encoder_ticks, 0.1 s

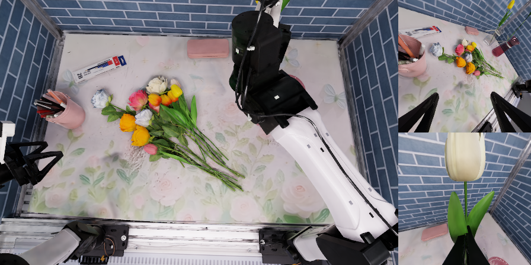R joints 32 106 104 -17 50 6, 501 -147 372, 92 -33 -21, -31 -94 14, 2. L joints 52 82 63 -81 56 67, 236 380 196, 59 -59 -54, -35 -80 49, 92. Camera 146 -9 747, 26 0 -96, 3 -100 1
2412,3250,3237,1859,2616,2113,2,2639,2986,2763,1125,2690,2809,92

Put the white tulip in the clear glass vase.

2364,3301,3320,2006,2696,2047,0,2639,2986,2763,1125,2690,2809,92
